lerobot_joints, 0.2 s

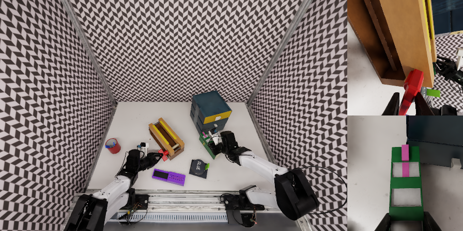R joints 21 73 33 -6 -5 -6, 308 -171 83, 59 32 -74, 47 -88 0, 38. L joints -14 55 5 23 36 -58, 226 146 90, 55 -74 -38, 3 -44 90, 18. Camera -112 61 901, 62 1 -78, 1 -100 -1
{"right_j1.pos": 20.8, "right_j2.pos": 73.3, "right_j3.pos": 32.9, "right_j4.pos": -6.3, "right_j5.pos": -5.1, "right_j6.pos": -5.5, "right_grip.pos": 40, "left_j1.pos": -14.5, "left_j2.pos": 55.2, "left_j3.pos": 4.8, "left_j4.pos": 22.7, "left_j5.pos": 35.6, "left_j6.pos": -57.7, "left_grip.pos": 19}

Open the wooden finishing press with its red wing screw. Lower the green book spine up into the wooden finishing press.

{"right_j1.pos": 20.8, "right_j2.pos": 73.4, "right_j3.pos": 32.7, "right_j4.pos": -6.6, "right_j5.pos": -4.9, "right_j6.pos": -5.3, "right_grip.pos": 21, "left_j1.pos": -14.2, "left_j2.pos": 55.9, "left_j3.pos": 5.1, "left_j4.pos": 21.9, "left_j5.pos": 37.1, "left_j6.pos": -76.8, "left_grip.pos": 19}
